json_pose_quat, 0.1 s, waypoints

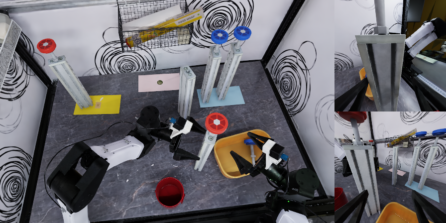R 254 -235 223, 72 69 3, 69 -72 0, 89. L 255 -97 228, -39 -92 1, -92 39 0, 92. Camera 15 4 865, 50 1 -87, -1 -100 -1
{"right": {"position": [0.254, -0.235, 0.223], "rotation": [0.268, -0.646, -0.257, -0.667], "gripper": 0.089}, "left": {"position": [0.255, -0.097, 0.228], "rotation": [0.595, 0.387, -0.585, 0.392], "gripper": 0.092}}

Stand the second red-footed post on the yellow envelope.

{"right": {"position": [0.254, -0.234, 0.223], "rotation": [0.272, -0.644, -0.257, -0.667], "gripper": 0.090}, "left": {"position": [0.257, -0.120, 0.234], "rotation": [0.587, 0.395, -0.578, 0.407], "gripper": 0.093}}
